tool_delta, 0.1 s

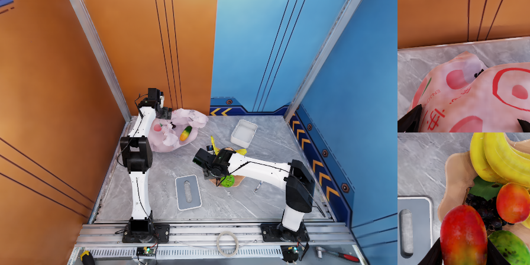R 71 752 387, -2 92 40, 98 -5 17, 47. L -220 692 731, 0 78 62, 100 5 -7, 95. Camera 876, 0 76 65, 100 0 0

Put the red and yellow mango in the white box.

R506500484503504502495 L503500498500500500501
